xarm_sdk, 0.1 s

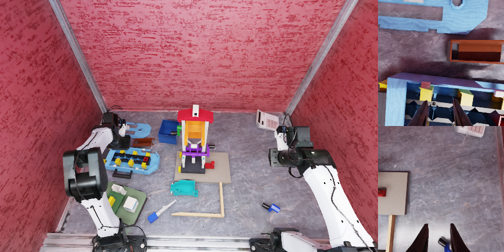R 288 -304 227, 53 0 -85, 0 -100 0, 27. L 423 370 85, 36 -1 -93, 1 -100 2, 33. Camera -122 37 898, 65 1 -76, 2 -100 1
right.set_servo_cartesian([287.8, -304.2, 226.6, -179.9, -32.0, 0.2])
right.set_gripper_position(237)
left.set_servo_cartesian([423.0, 370.2, 85.1, 179.0, -20.8, 0.8])
left.set_gripper_position(290)

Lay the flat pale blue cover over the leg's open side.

right.set_servo_cartesian([287.7, -304.2, 226.5, -179.9, -31.9, 0.2])
right.set_gripper_position(240)
left.set_servo_cartesian([463.6, 384.5, 96.9, 179.1, -27.7, -1.1])
left.set_gripper_position(292)
